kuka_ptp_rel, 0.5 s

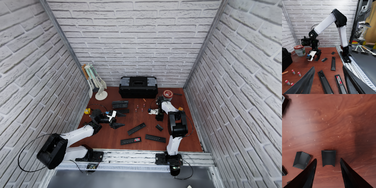R joints 8 107 71 -53 -4 -70, 336 -252 40, 2 7 -100, 97 -24 0, 58. L joints -24 73 27 45 65 1, 205 38 242, -1 -100 0, -100 1 1, 70. Camera -112 -102 932, 63 2 -77, 3 -100 -1

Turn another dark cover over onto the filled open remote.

R: PTP_REL {A1 -0.08, A2 1.55, A3 0.23, A4 1.29, A5 -0.02, A6 -0.06}
R: GRIP(59.6)
L: GRIP(69.8)
